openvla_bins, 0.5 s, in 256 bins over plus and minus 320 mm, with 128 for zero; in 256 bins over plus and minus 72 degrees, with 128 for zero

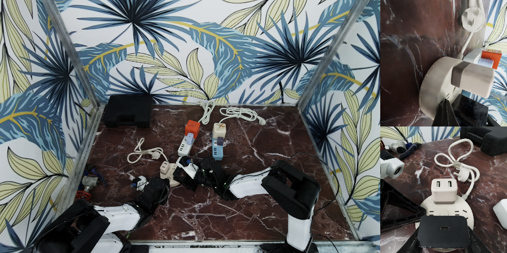R -44 198 896, -82 -3 57, 43 -69 58, 48. L -99 230 901, 25 -27 93, 19 -93 -32, 0. Camera 890, 2 -62 -78

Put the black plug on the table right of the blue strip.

127 124 125 130 125 130 18 128 128 128 128 128 128 0
